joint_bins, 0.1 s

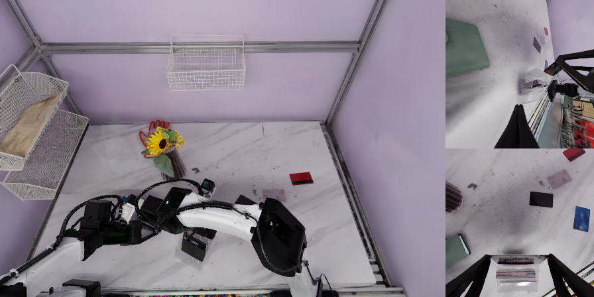R joints 66 113 94 -75 32 96, 226 -10 127, 45 -27 -85, -48 -88 3, 85. L joints -5 63 19 -15 49 -16, 198 150 80, 25 -79 -55, -21 -60 77, 0. Camera -115 -65 882, 63 -1 -78, -2 -100 0

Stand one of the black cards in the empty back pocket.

128 128 128 128 128 128 211 128 128 128 128 128 128 0
